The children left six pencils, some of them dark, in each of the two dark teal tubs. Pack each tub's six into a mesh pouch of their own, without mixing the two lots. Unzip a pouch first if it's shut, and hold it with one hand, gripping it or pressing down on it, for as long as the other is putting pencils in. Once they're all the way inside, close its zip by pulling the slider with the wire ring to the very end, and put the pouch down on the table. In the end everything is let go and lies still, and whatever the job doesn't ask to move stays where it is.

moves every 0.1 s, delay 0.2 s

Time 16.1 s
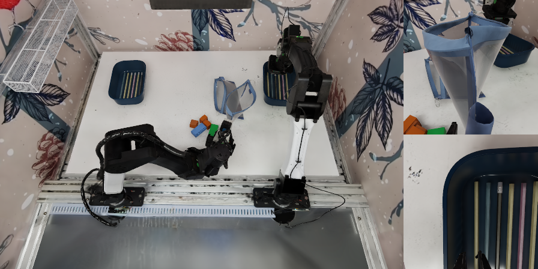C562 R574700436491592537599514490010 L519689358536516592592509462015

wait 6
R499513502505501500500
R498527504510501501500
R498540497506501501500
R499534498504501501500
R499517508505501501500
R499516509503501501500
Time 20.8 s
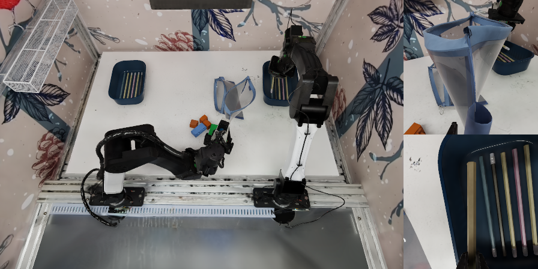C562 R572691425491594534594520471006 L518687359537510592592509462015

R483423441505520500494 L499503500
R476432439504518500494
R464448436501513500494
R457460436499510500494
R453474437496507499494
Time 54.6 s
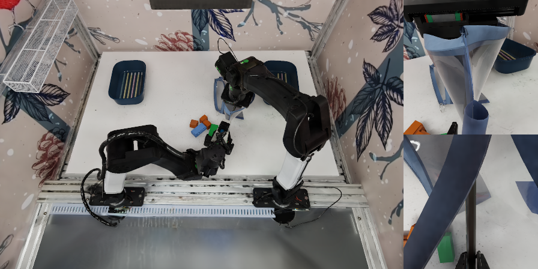C562 R527686382507596526592504460012 L518688359535510593593510464015

R501501501
R501502501
R501502501
R501502501
R505483493494500502500
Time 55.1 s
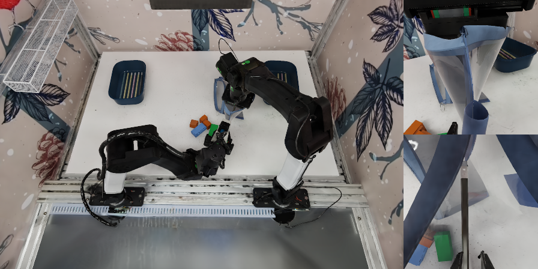C562 R528685381507596526592504460015 L518688359535510593593511464015

R508465484488501505500
R506441504497498509500
R504429525506496512500
R524448539512495508500
R544471546514495503500
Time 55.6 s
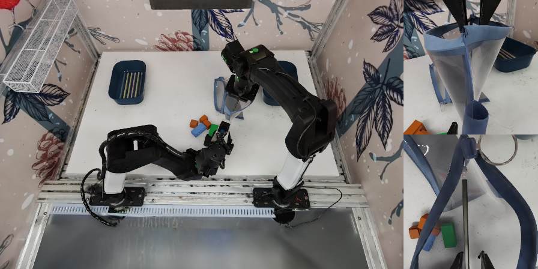C562 R530672382501596526591510459015 L518689359536511593592511463015

R560494550513495498500
R562495557517493497500
R557501561518489495500
R553510564518487493500
R546528565513484491500
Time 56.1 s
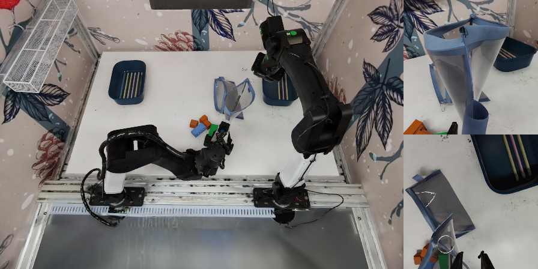C562 R553663398502592540590516459015 L518689359536511593592511463015

R540544567509482489500
R534559567504481489500
R532565565502481489500
R531561562503483490500
R531556561504486492500
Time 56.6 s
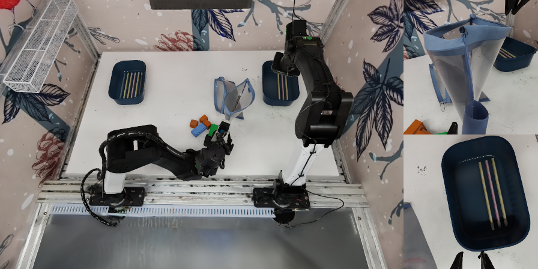C562 R575678416508589546596506472015 L518689359536511593592511463015

R521544548505490495500
R513533536505492497500
R504516523505494499500
R500506518505495500500
R499505515504497501500
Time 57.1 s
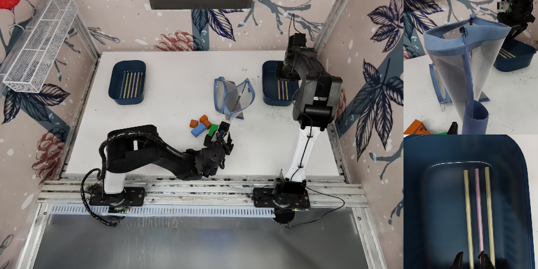C562 R586700428511590542598496483015 L518689359536511593592511463015

R499506513504497502500
R499506512503498502500
R499506512503498502500
R499507509502498502500
R500503507
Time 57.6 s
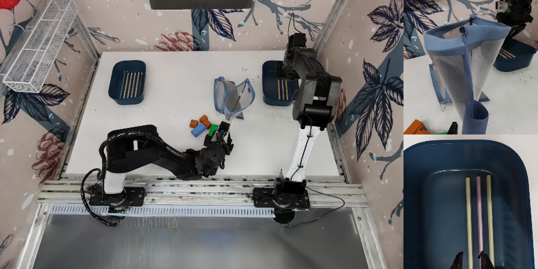C562 R586701430510589545599496485015 L518689359536511593592511463015

R500498505
R500495504
R500496503
R500497501
hold
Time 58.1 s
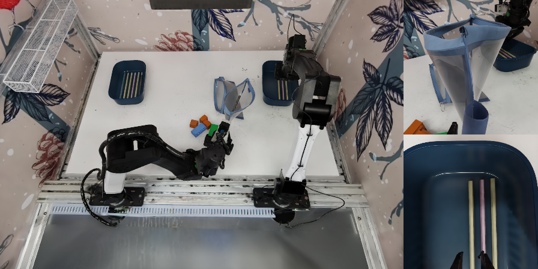C562 R586703432508589546599498486015 L518689359536511593592511463015

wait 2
R500519498496500500500
R501537498492499500500
R500550498490499501500
R500554497489500501500
R500540497492500501500
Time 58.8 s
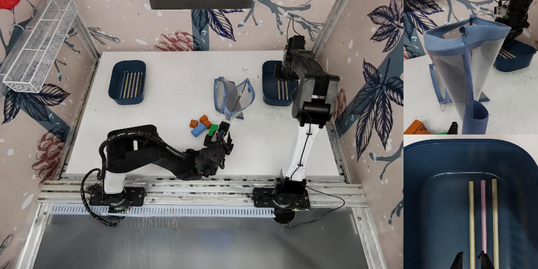C562 R586707432508590543599498487015 L518689359536511593592511463015

R501524500495500500500
R501509502
R500503502
R500504498
R500504498
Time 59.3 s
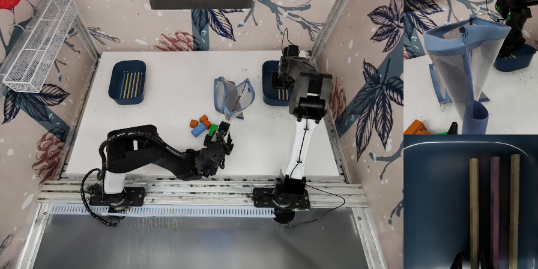C562 R586720432507593535599498487015 L518689359536511593592511463015

R500504497
R500504497
R500504497
R500504498
R500503498
R500502498
R500502498
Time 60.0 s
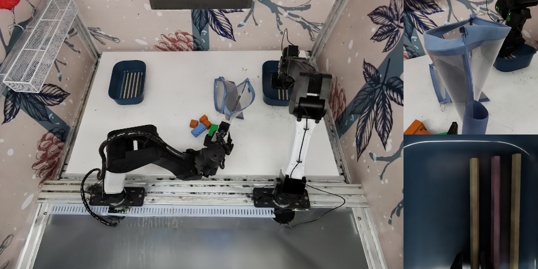C562 R586721432507593535599498487015 L518689359536511593592511463015

R500502498
R500502498
R500501498
R500502498
R500502498
R500501498
R500501498
R500501498
R500501498499500500485
R500501498499500500485
R500501499500500500495
R500501499500500500494
R500501499500500500494
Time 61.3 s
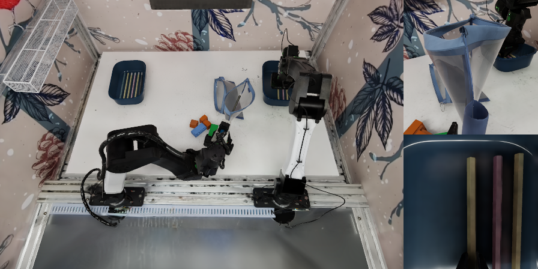C562 R585721432506594535599498488006 L518689359536511593592511463015

R499483488494501501494
R498465478489501502494
R497437487495504502494
R498415502505508503494
R489413486507513504494
R480414464507516506494
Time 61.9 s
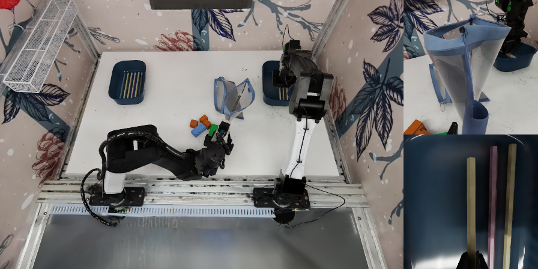C562 R585713429505596527599499487006 L518689359536511593592511463015

R473418443505519508494
R466423438505519509494
R465431440504520509494
R467438440503521509494
R465445440502520508494
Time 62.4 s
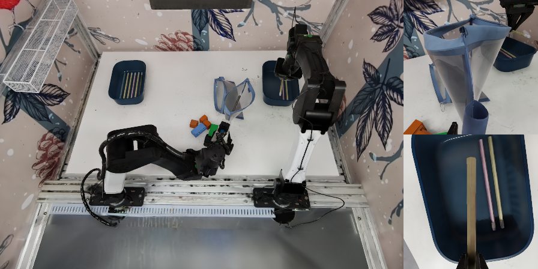C562 R578686415504595531595506470006 L518689359536511593592511463015

R461450438501519508494
R452457441500515507494
R447464443499513507494
R441476447497509507494
R439483450496507506494
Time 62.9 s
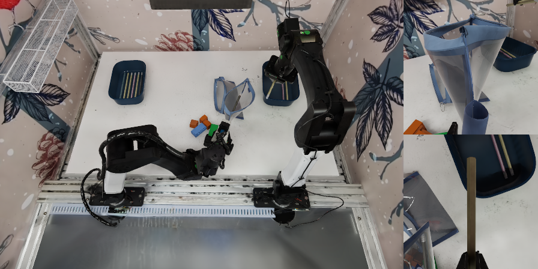C562 R560667395501595531588513454006 L518689359536511593592511463015

R439487455496504506494
R440488459496503505494
R449486468499501505494
R456487476500500504494
R474493487500502503494
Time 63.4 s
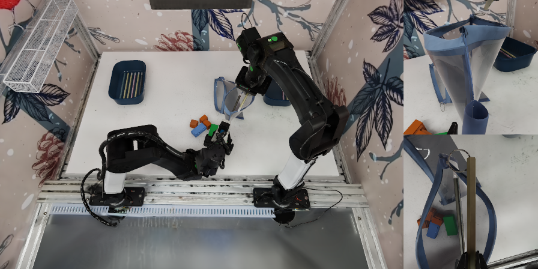C562 R533664377496598522588514455006 L518689359536511593592511463015

R488496495500503502494
R498495499501504502494
R499493500502503502495
R499493500503502502494
R499493501503502502495
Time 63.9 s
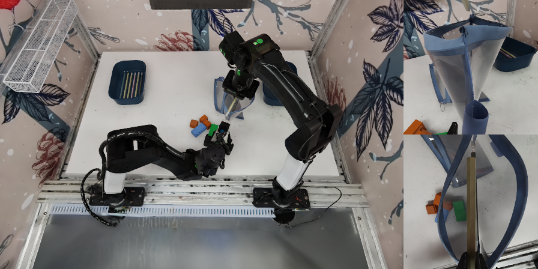C562 R524663373494598519589514456006 L518689359536511593592511463015

R499493501503502502494
R499493500503501502494
R499494500503500501494
R499495500
R499495500
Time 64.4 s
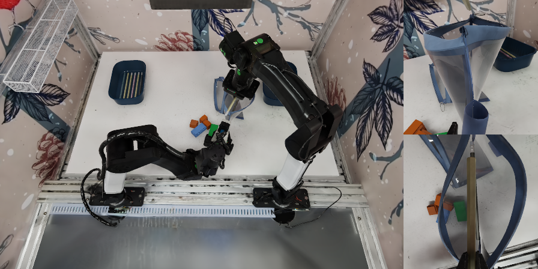C562 R524663373494598520588514454006 L518689359536511593592511463015

R499495500
R500497501
hold
hold
hold
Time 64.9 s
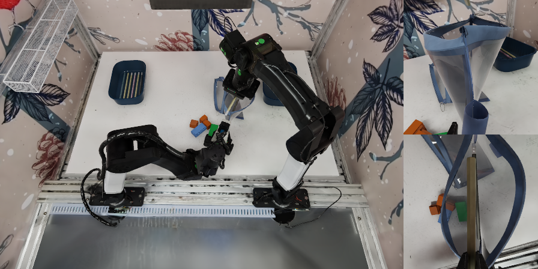C562 R524661373494597522588516455006 L518689359536511593592511463015

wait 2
R500513504493498504494
R500526508487495507495
R502534516485495507495
R505541523483495504495
R503540528488496501495
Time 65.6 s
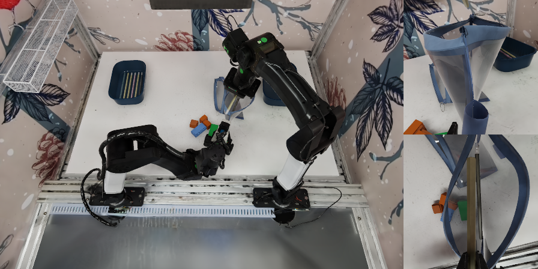C562 R524662375489597520587519455006 L518689359536511593592511463015

R503533531493496500495
R502523526501497498495
R502520520505497496495
R501522509507498493495
R501525504509498490495
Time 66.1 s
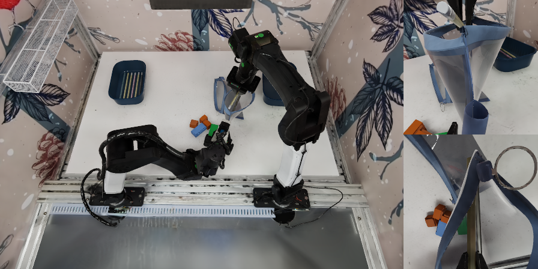C562 R527673385489599512588515454006 L518689359536511593592511463015

R501522501511498490495
R501516500513499490495
R502516494510499492495
R501520488506499492495
R502516490503499495495
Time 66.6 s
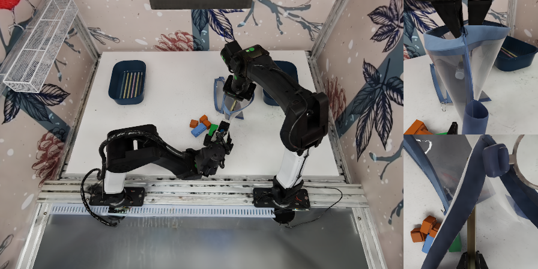C562 R527681384500598521591508460006 L517689360535511593592511464015

R503510495501501497494
R504505499
R504505498
R504505497
R504505497
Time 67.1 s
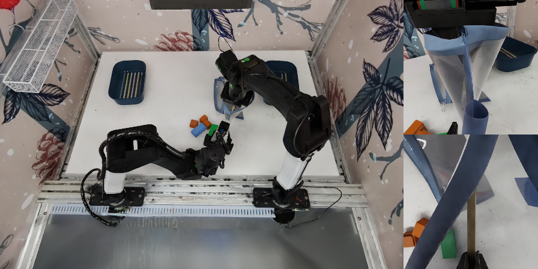C562 R526684382504597525592506462006 L518689359536511593592511463015

R504505497
R503504497
R503503498
R502502498
R502501499
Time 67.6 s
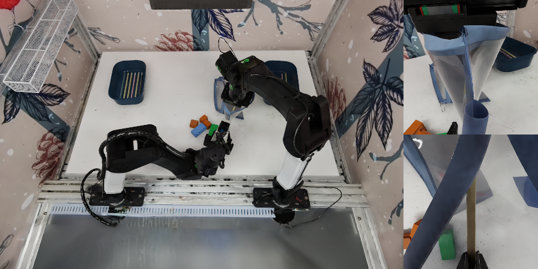C562 R527685382505597525592505461006 L518689359536511593592511463015

hold
hold
R503500498500499499514
R506500497500499499506
R505500497500499499508
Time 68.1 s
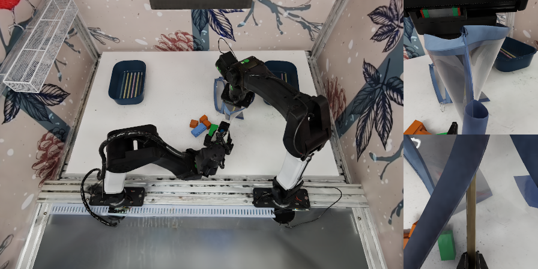C562 R527686382505597525592505460007 L518689359536511593592511463015

R503499499
hold
hold
hold
hold
